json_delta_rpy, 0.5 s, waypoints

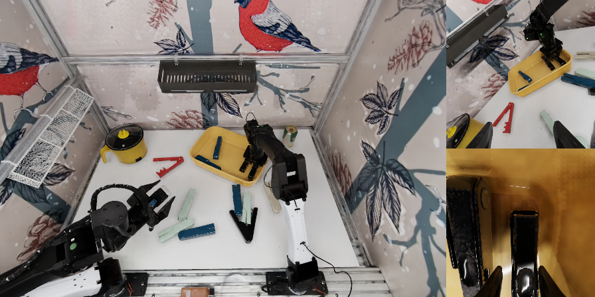R 482 -213 36, 13 -9 -99, -44 -90 2, 35. L 197 119 288, 83 -50 -24, -54 -66 -52, 60. Camera -128 -54 869, 65 -1 -76, -1 -100 0

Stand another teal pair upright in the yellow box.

{"right": {"position": {"x": -24.1, "y": 14.3, "z": 92.6}, "rotation": {"roll": -0.3, "pitch": -1.2, "yaw": 3.5}, "grip": 0.40}, "left": {"position": {"x": 0.0, "y": -0.2, "z": -0.2}}}
